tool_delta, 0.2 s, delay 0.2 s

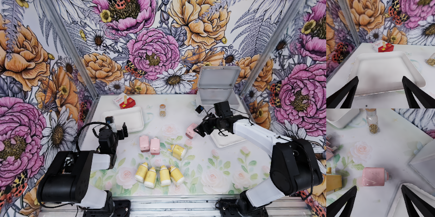R 214 680 450, -45 78 44, 69 -1 73, 93. L -269 682 448, -12 28 95, 99 1 12, 93. Camera 798, 0 76 65, 100 0 0

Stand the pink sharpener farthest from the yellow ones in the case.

R501491502503502499501 L500500500500500500501
